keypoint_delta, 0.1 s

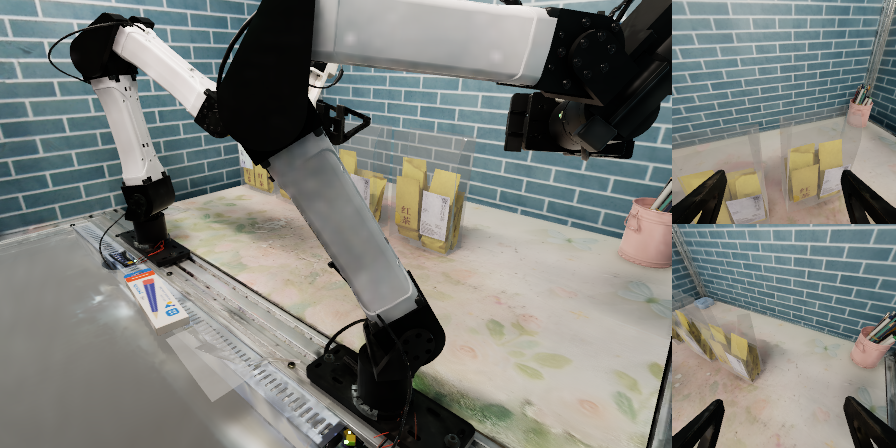R 285 90 528, 22 27 94, 97 1 -23, 90. L 28 103 768, 86 3 50, 50 4 -86, 88. Camera 377, 0 39 92, 100 0 0

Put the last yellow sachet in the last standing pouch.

R500500500504500499495500501 L483507508503495488505498499
